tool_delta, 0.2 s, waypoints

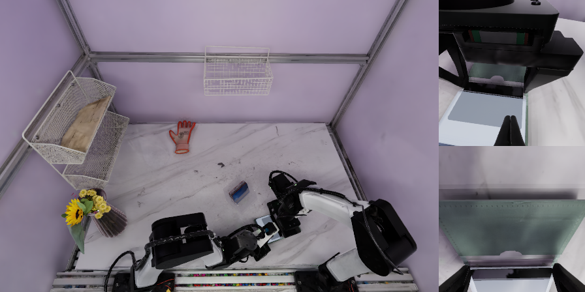R 240 867 313, -8 100 -5, 34 -2 -94, 85. L 196 862 264, 80 42 42, 46 0 -89, 0. Camera 889, 1 78 63, 100 -1 0

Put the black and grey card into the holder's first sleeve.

R501500500501500499495 L491501501500496500500
